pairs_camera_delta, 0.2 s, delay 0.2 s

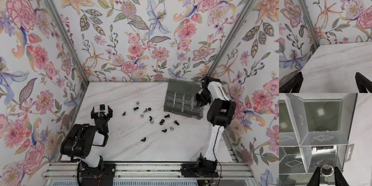R 466 94 976, 2 67 74, 96 20 -21, 25. L -271 105 886, -29 -70 65, 94 -6 35, 95. Camera 890, 0 -64 -77

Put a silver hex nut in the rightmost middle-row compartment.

R: position x=-5 y=+14 z=+24 rotation rx=+2.2 ry=-1.0 rz=-0.2 grip=-25 | L: position x=+0 y=+0 z=+0
